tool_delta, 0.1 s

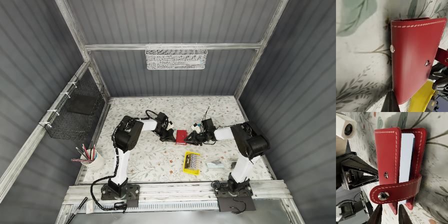R 118 838 443, -80 59 9, 58 81 -9, 19. L 33 860 459, 68 71 -15, 70 -70 -11, 0. Camera 876, -1 77 64, 100 1 0

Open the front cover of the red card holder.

R500491497500500500501 L500500500500500500500
